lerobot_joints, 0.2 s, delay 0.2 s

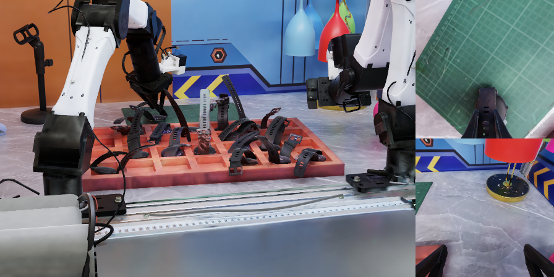R joints 4 89 19 46 11 3, 374 -317 82, 91 -15 -40, -14 -99 4, 96. L joints -23 140 119 -44 6 33, 523 74 46, 35 -24 -91, -80 -57 -16, 19. Camera -1071 299 471, 93 -21 -30, -22 -98 0
{"right_j1.pos": 3.6, "right_j2.pos": 89.0, "right_j3.pos": 19.2, "right_j4.pos": 45.9, "right_j5.pos": 11.0, "right_j6.pos": 2.7, "right_grip.pos": 100, "left_j1.pos": -22.9, "left_j2.pos": 140.0, "left_j3.pos": 119.3, "left_j4.pos": -44.4, "left_j5.pos": 5.8, "left_j6.pos": 32.7, "left_grip.pos": 20}

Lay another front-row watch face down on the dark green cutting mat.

{"right_j1.pos": 3.6, "right_j2.pos": 89.0, "right_j3.pos": 19.2, "right_j4.pos": 45.9, "right_j5.pos": 11.0, "right_j6.pos": 2.7, "right_grip.pos": 100, "left_j1.pos": -22.7, "left_j2.pos": 140.3, "left_j3.pos": 119.0, "left_j4.pos": -41.7, "left_j5.pos": 8.5, "left_j6.pos": 32.6, "left_grip.pos": 15}
